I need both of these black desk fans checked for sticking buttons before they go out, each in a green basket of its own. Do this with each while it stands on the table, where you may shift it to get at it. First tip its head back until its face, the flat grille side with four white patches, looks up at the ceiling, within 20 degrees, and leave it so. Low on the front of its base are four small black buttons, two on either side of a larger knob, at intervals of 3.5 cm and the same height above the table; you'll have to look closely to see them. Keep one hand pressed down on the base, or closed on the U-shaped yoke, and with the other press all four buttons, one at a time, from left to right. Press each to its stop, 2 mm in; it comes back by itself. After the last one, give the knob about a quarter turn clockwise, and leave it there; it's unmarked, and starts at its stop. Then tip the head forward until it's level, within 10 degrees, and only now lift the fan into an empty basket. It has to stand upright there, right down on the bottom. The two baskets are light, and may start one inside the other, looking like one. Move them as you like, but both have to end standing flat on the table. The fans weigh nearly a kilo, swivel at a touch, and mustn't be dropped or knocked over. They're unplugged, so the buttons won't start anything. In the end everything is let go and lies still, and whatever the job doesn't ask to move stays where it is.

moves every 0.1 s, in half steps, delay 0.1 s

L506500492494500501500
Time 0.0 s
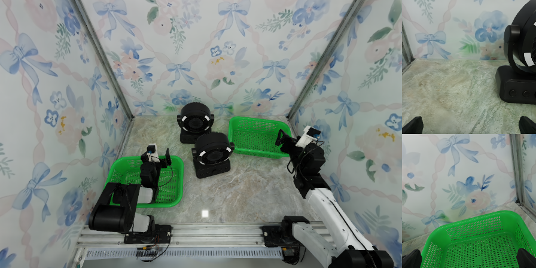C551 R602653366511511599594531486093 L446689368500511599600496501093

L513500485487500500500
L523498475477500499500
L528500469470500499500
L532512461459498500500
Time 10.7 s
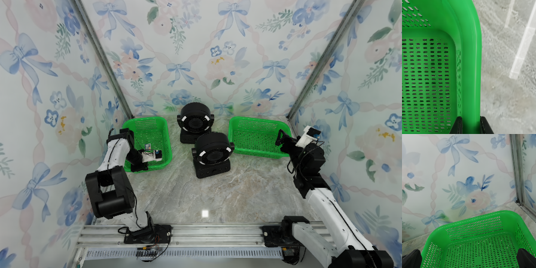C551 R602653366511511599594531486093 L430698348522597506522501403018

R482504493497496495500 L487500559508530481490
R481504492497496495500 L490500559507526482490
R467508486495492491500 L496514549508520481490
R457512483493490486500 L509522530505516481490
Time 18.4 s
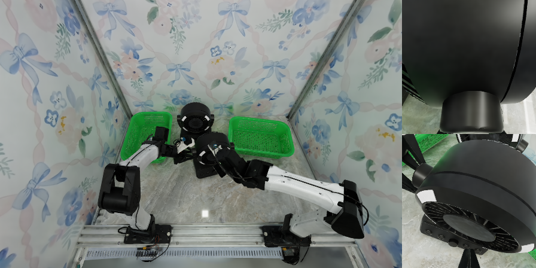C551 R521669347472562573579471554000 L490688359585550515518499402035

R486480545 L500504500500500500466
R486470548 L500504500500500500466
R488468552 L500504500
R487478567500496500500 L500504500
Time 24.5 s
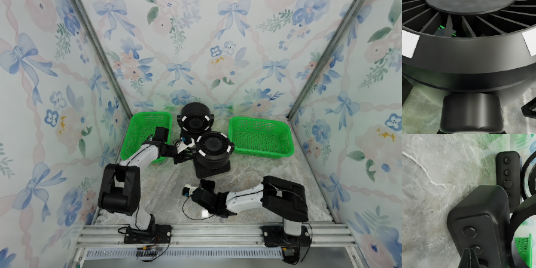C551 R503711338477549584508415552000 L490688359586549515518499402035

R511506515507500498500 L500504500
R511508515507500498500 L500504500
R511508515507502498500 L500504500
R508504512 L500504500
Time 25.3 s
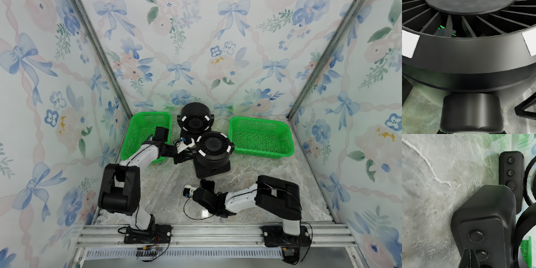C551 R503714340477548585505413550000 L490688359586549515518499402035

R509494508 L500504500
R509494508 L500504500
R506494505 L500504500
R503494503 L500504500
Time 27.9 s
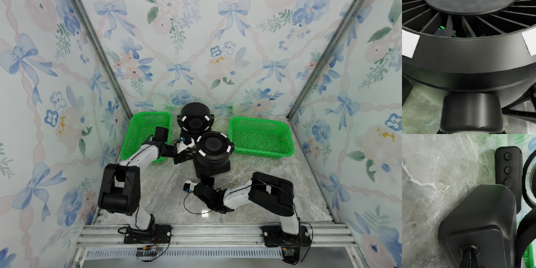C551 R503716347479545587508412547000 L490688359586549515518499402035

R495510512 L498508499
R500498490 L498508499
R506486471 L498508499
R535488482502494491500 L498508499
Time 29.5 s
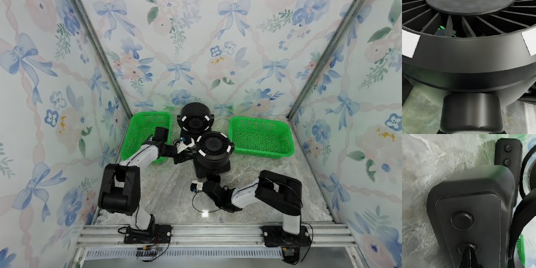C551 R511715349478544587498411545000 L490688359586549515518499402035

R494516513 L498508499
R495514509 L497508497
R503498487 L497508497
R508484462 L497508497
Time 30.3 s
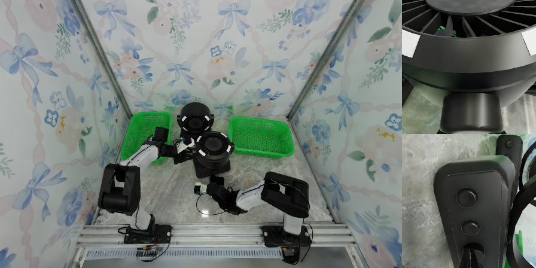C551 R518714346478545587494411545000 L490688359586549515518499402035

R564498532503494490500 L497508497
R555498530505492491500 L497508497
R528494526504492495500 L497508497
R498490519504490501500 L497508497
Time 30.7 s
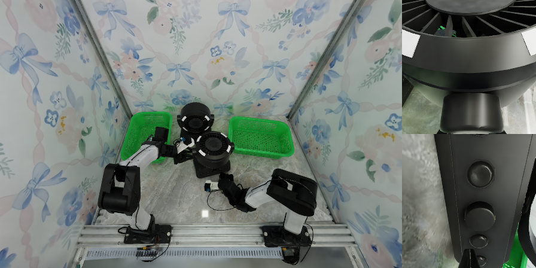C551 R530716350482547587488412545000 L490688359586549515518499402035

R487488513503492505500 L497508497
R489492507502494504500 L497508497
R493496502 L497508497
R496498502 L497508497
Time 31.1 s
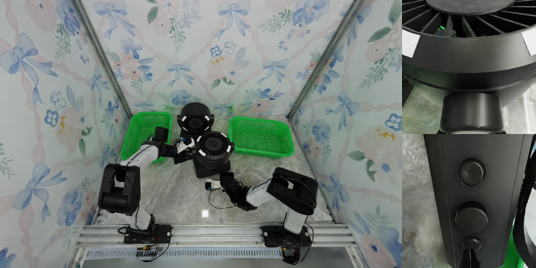C551 R529715352479545587487411543000 L490688359586549515518499402035

R495504509 L497508497
R496508515 L497508497
R493514521 L497508497
R491516521 L497508497
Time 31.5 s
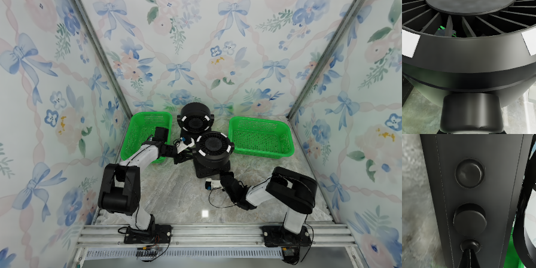C551 R529715353478545587487411543000 L490688359586549515518499402035

R491510514 L497508497
R494508511 L497508497
R499496489 L498508496
R505484468 L498508496
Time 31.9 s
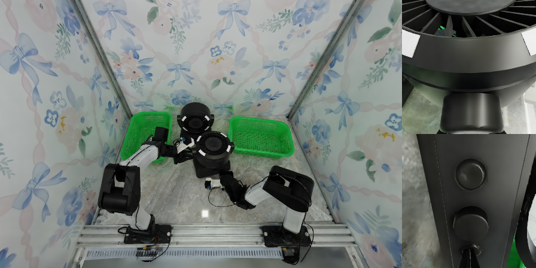C551 R529716354478544587487410542000 L490688359586549516518499402035

R535484477502496491500 L498508496
R564488491504492483500 L498508496
R567500504504492480500 L498508496
R540504515503494484500 L498508496
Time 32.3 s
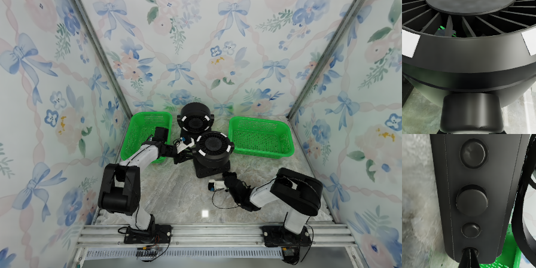C551 R535715352479545587482411542000 L490688359586549516518499402035

R503498515502492494500 L498508496
R490494510503492500500 L498508496
R492496506 L498508496
R495498503 L498508496
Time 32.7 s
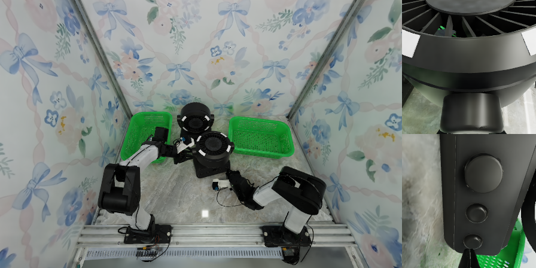C551 R538715354479545587477411541000 L490688359586549516518499402035

R496502502 L498508496
R495506509 L498508496
R496512515 L498508496
R495516519 L498508496
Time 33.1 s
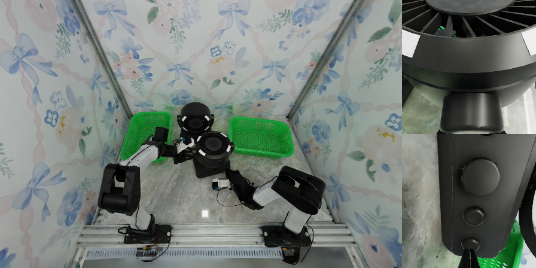C551 R537715355478545587477411540000 L490688359586549516518499402035

R493514518 L498508496
R492508516 L498508496
R493508518 L498508496
R493508515 L498508496
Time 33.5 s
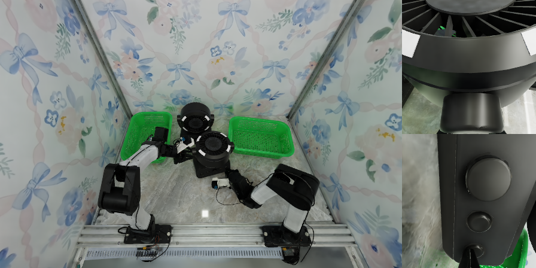C551 R537716357479544587477411540000 L490688360586549516519499402035

R494508513 L499508494
R501494486498494496500 L499508494
R506478461498490490500 L499508494
R507478460498490490500 L501506496
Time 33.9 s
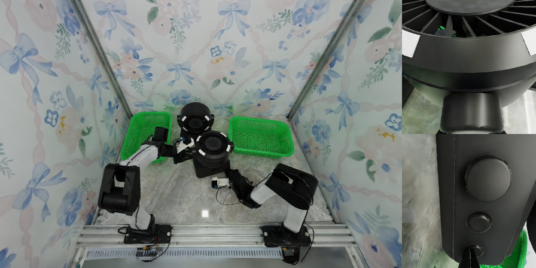C551 R537716357478544587476411539000 L490688360586548516519499402035

R479484459500482482540 L501506496
R455502463499476473540 L501506496
R454514467497478469528 L501506496
R457508477500480469505 L501506496
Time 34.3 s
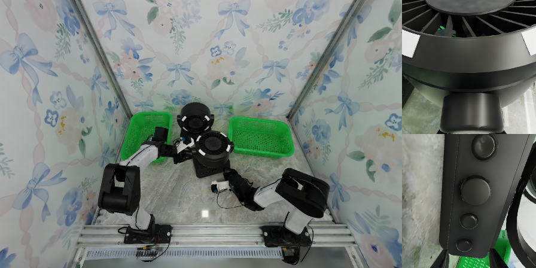C551 R533712352472544585468412535041 L490688360586548516519499402035

R466508482501482470500 L501504496
R471512481500484472500 L501506496
R477514481499486473500 L501506496
R481516482499488476500 L501506496
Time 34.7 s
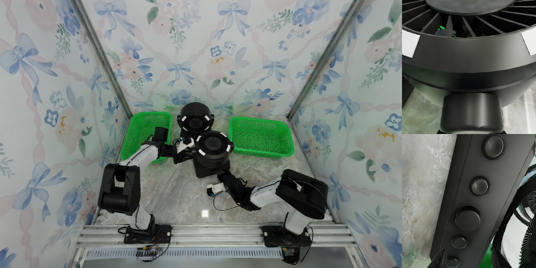C551 R525711350468545583456415530044 L490688360586548516519499402035

R490516487498492480500 L501504496
R492518491499490479500 L501506496
R491518495499488476500 L501506496
R485518496500484474500 L501504496
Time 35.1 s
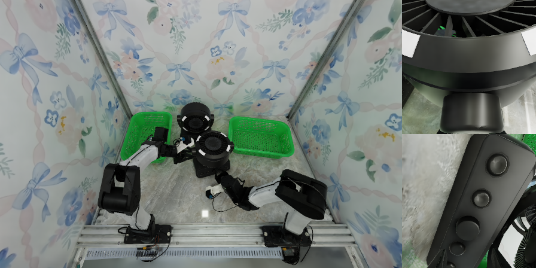C551 R523711349467547582449418527044 L490688360586548516519499402035

R483516496499480473500 L501504496
R487518494498484477500 L501506496
R494516492497488482500 L501506496
R499518492496492486500 L501504496
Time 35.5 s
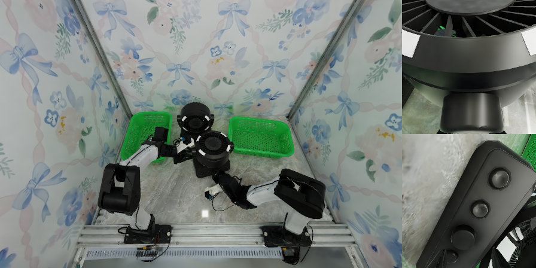C551 R520711349465549580440422521044 L490688360586548516519499402035

R502518491495496491500 L501504496
R501514493496496492500 L501504496
R501514493497498495500 L501504496
R501512496497498495500 L501506496
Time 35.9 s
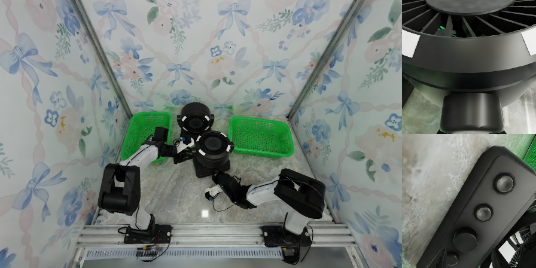C551 R520712349465550579438424520044 L490688360586548516519499402035

R503508497 L501504496
L501506496
L501506496
L501506496
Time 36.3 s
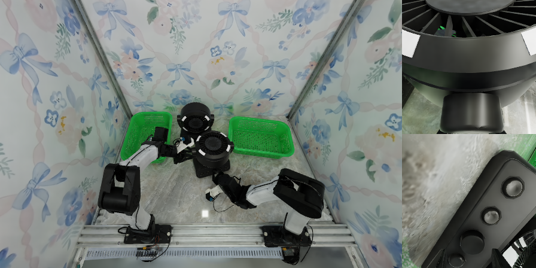C551 R520714348466552578436426521044 L490688360586548516519499402035

L501506496
L501506496
L501504496
L501504496
L501506496
L501506496
L501504496
R495500512502498501500 L500502497
R493502518503494500500 L501502498
R491504521504492501500 L500500500
R492508522503494500500
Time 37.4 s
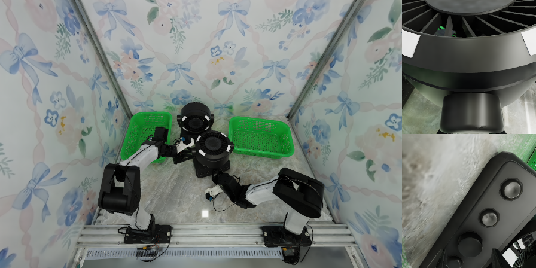C551 R520714349464552577435426520044 L490688360586548516519499402035

R492508519
R493502515
R495500509
R498500506
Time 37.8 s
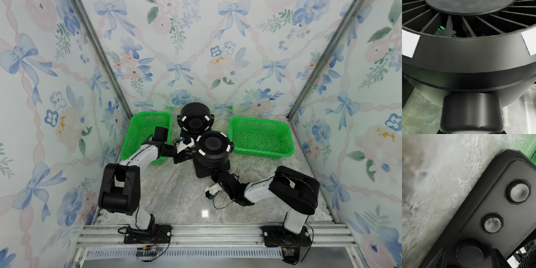C551 R519715352463552577434427518044 L490688360586549516519499402035

R499500504
R498504509
R497506513
R498504512
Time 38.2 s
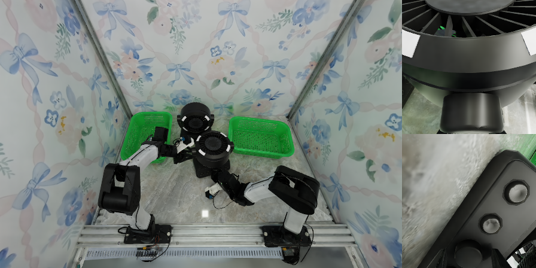C551 R519715352463552577434427518044 L490688360586549516519499402035

R498500509
R499498504503502503460
R499500504502502501460
R500500503500502503475
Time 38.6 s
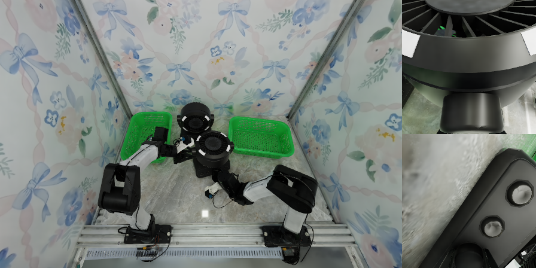C551 R519716353463552577434427518026 L490688360586548516519499402035

R500500503500500503475
R500500503500500503475
R500500503497508516490
R500500503495516532490
R500500503490524544490
R500500503488526552490
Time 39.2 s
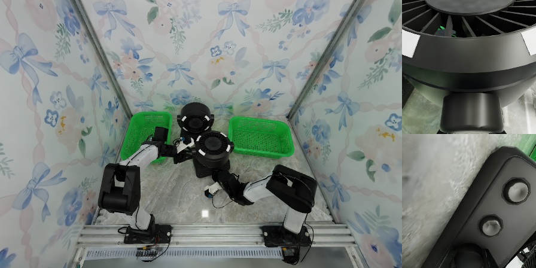C551 R519716353462551578440423521027 L490688360586549516519499402035

R500500503487528554490
R500500503485530555490
R500500503485530555490
R500500503485530555490
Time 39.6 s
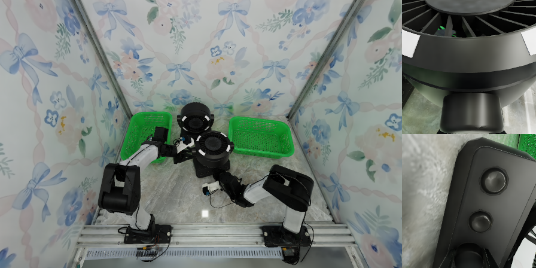C551 R519716353461546579464413533027 L490688360586548516518499402035

R499500502485530555490
R500500503484530554490
R500500503484530554490
R500502503483530556490
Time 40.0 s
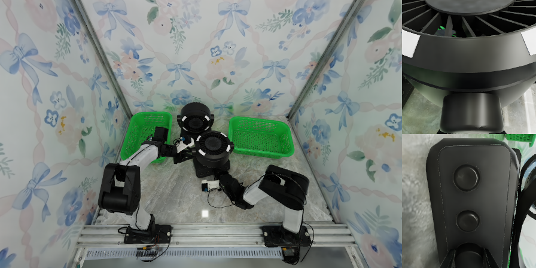C551 R519716353461542582491410542027 L490688360586548516519499402035

R500502503483530556490
R499502502481530557490
R500502503481530557490
R500502503481528557490
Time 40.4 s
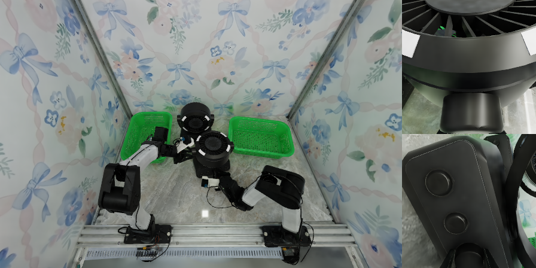C551 R520716353463539584520415548027 L490688360586548516519499402035

R500502503484528557490
R502502501484528557490
R500502503484528557490
R499502502483526556490
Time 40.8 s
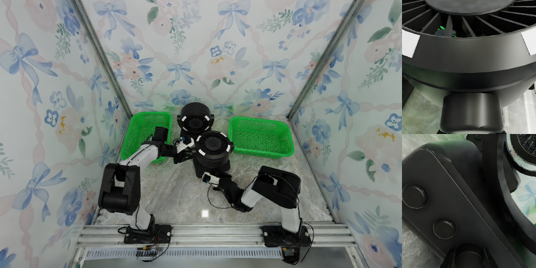C551 R520716353464535586548427549027 L490688360586548516518499402035

R499502502487520541490
R499504502491512526490
R499504502494508513490
R499504502496504507490
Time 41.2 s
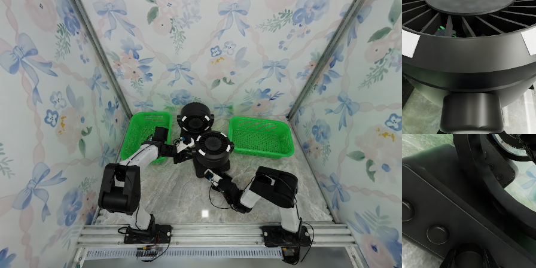C551 R520716353466534588564440548027 L490688360586548516518499402035

R499504502496504505490
hold
hold
hold
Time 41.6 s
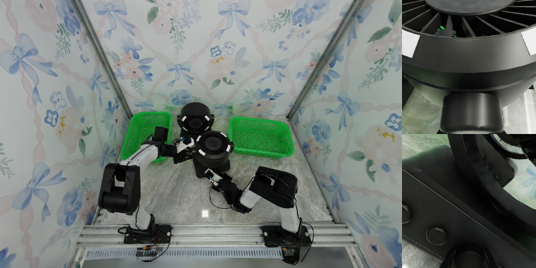C551 R520716353466533588567442548027 L490688360586548516518499402035

hold
hold
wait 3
R499504502500500497517
R499504502500500497517
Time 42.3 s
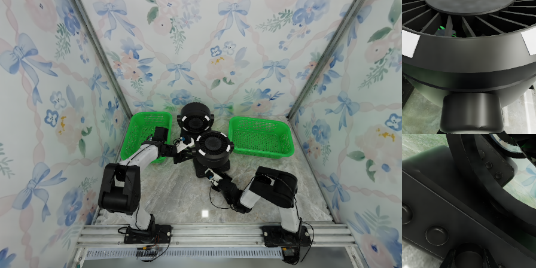C551 R520716353466533588567443547027 L490688360586548516518499402035

R499504502500500497514
R503500503
R504500501
R506500502
R510492485
R514484467
R520474447
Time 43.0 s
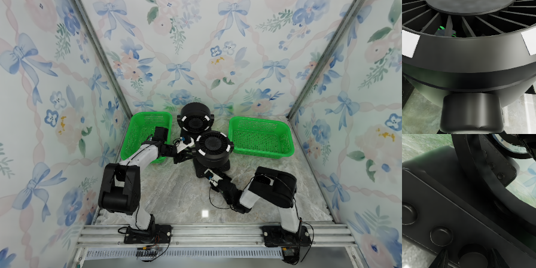C551 R520717353466534588567443548042 L490688360586548516519499402035

R526462431499502502500
R528436419497508513500
R533418413495514522500
R536400416493520531500
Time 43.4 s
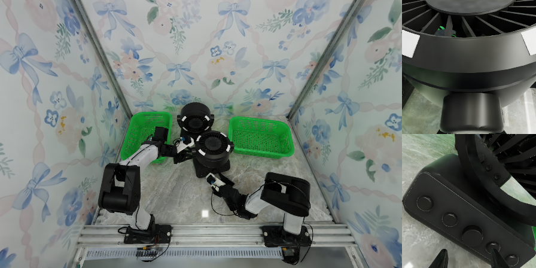C551 R521709343465533588569445548042 L490688360586548516518499402035

R539396421492526532500
R540398445490528528500
R535396464488528524500
R529390487489528522460
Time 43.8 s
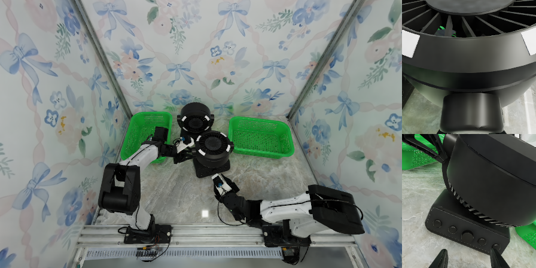C551 R522688332465527590583464543042 L490688360586548516518499402035

R523388498488526521460
R517394517486526520482
R513398529485524521500
R510426547485524521500
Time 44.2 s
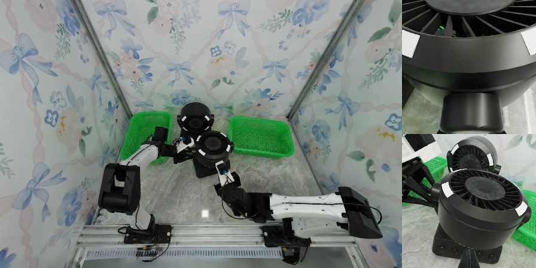C551 R520666333471526592592482534000 L490688360586548516518499402035

R510458560486524517500
R503490559485518511500
R495518547488510505500
R494524536492504506500
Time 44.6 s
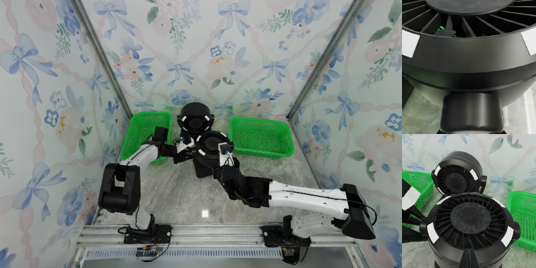C551 R520656343481528594598495521000 L490688360586548516518499402035

R493524528495500506500
R492516519496500507500
R491512514499498507500
R492510509499498507500
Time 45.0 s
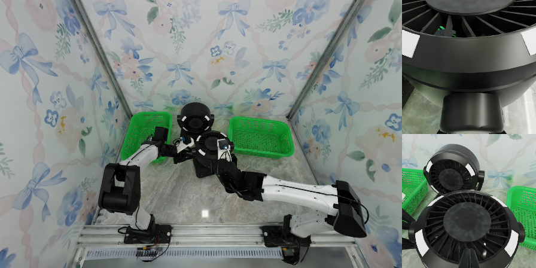C551 R520661349484532593598496519000 L490688360586548516518499402035

R494510508501498506500
R495514506
R495518506
R496520507
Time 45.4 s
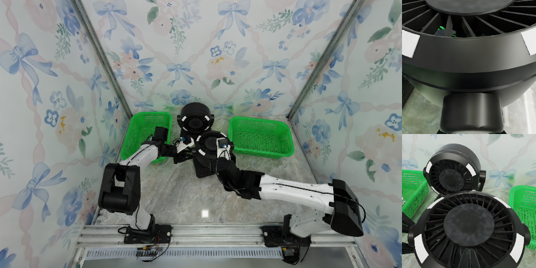C551 R519661350483532593598498518000 L490688360586548516518499402035

R499520504
R500518500
R501514496
R501512496
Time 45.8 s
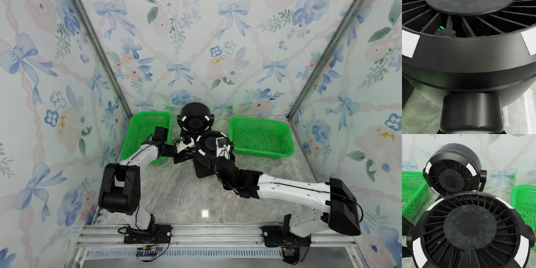C551 R519663352483531593598500518000 L490688360586548516518499402035

R502512494
R502514494
R501510496
R500502497
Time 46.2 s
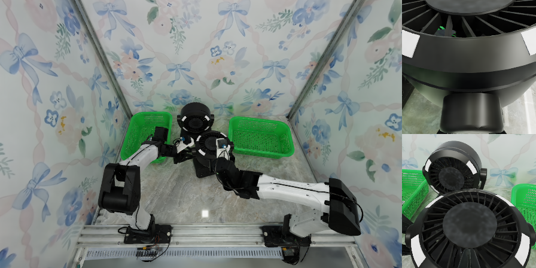C551 R519664352483532593598499518000 L490688360586548516518499402035

R500496497
R500496497
hold
R501496498
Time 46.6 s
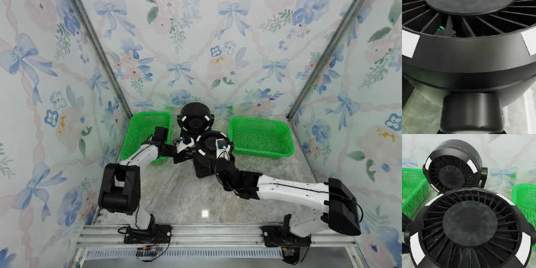C551 R519665352482532593598498519000 L490688360586548516518499402035

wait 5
R503510500
R502526501
R502538494
R499540489497500497500
R500542484497500495500
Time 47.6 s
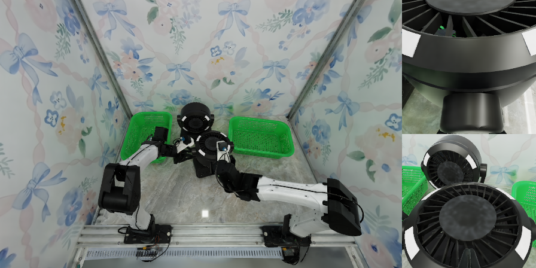C551 R520668351482531593598499519000 L490688360586548516518499402035

R504552483495500491500
R505566478495500491500
R505574478495500493500
R506580484500502497500
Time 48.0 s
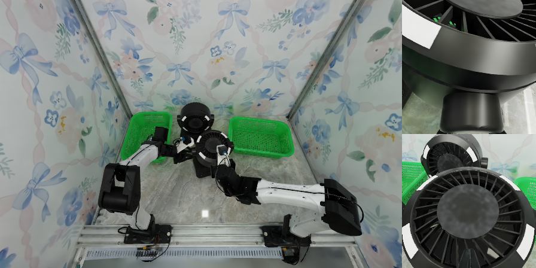C551 R520673349482532593598498520000 L490688360586548516518499402035

R502582491506504499500
R499580502512506502500
R497574510514506501500
R493558521517506504500
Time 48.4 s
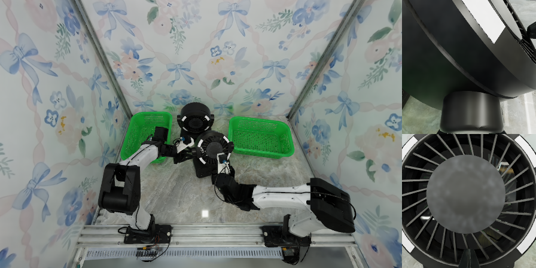C551 R521684347481530594598498520000 L490688360586548516518499402035

R491544526518504507500
R490532531518504510500
R490526534516504508500
R491520536514502509500
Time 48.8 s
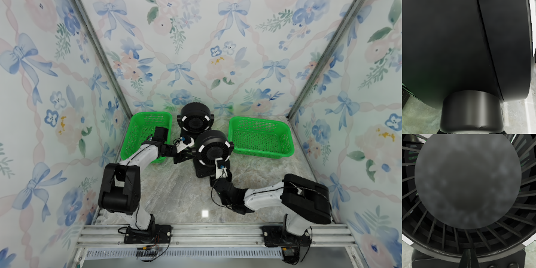C551 R520693349482523596598497519000 L490688360586548516518499402035

R491516536511502509500
R491510536508500509500
R491506536506500508500
R491500529505502507500
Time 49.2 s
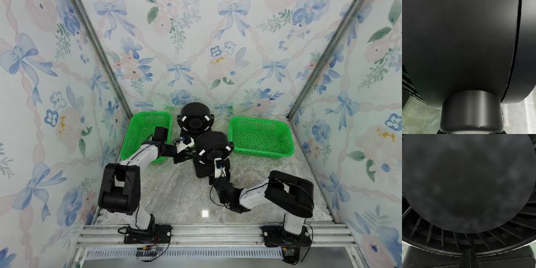C551 R519697353482519596598498519000 L490688360586548516518499402035

R494496523505502507500
R493492518505504507500
R493492518505504507500
R494492516505504507500
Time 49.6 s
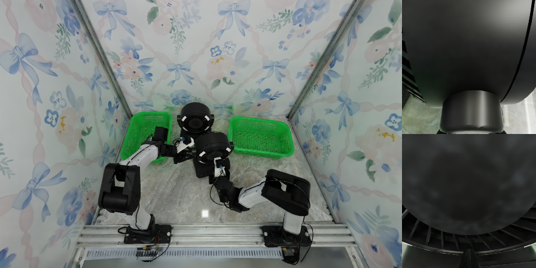C551 R519698355481519596598497520000 L490688360586548516518499402035

R494492516505504507500
R497488500503504505500 L501500498499502502540
R500482484502502507500 L501500498499502502540
R511474465503498505500 L501498498497502500535
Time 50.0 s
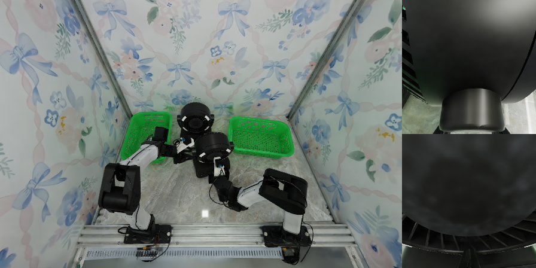C551 R519699356482519597598498519000 L490690359585551515518499402056

R522466448503494505500 L502478504
R537458437500484503500 L481460505506498492500
R545458436498476499500 L459450503506498492500
R548458439498468496500 L437450497508498494500
